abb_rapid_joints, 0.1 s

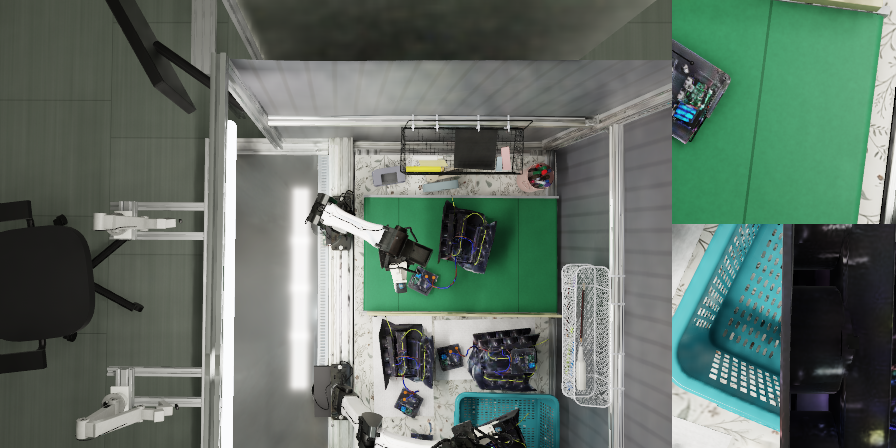R joints -8 105 120 -78 0 -35, 420 -354 288, 44 -4 -90, 41 -88 24, 3. L joints -24 73 85 -89 22 57, 174 160 269, 4 -42 -91, -99 -11 1, 24. Camera 19 247 1993, -2 3 -100, 100 0 -2
T_ROB_R: MoveAbsJ [-8.2,105.3,119.9,-77.7,-0.1,-34.6], vmax, fine, tool0;
T_ROB_R: g_MoveTo 2.9;
T_ROB_L: MoveAbsJ [-24.3,72.7,84.6,-89.3,21.5,56.8], vmax, fine, tool0;
T_ROB_L: g_MoveTo 23.6;

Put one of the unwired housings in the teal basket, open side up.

T_ROB_R: MoveAbsJ [-6.7,110.6,122.1,-72.5,7.3,-24.1], vmax, fine, tool0;
T_ROB_R: g_MoveTo 0.0;
T_ROB_L: g_MoveTo 23.5;
